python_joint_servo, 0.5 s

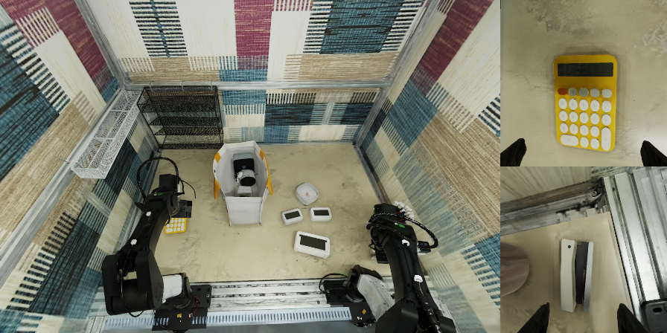R joints -20 49 35 -65 30 79, 103 -434 94, -4 -52 -85, -98 20 -8, 56. L joints 5 76 52 -44 -11 6, 290 364 103, 35 22 -91, 6 -97 -21, 92. Camera -117 61 883, 63 -1 -78, -3 -100 -1
right.servo_j([-0.350, 0.862, 0.612, -1.128, 0.523, 1.382])
right.gripper.move(0.056)
left.servo_j([0.090, 1.319, 0.910, -0.769, -0.188, 0.106])
left.gripper.move(0.092)

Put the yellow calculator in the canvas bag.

right.servo_j([-0.350, 0.859, 0.605, -1.117, 0.563, 1.393])
left.servo_j([0.106, 1.336, 0.938, -0.771, -0.167, 0.124])
left.gripper.move(0.093)
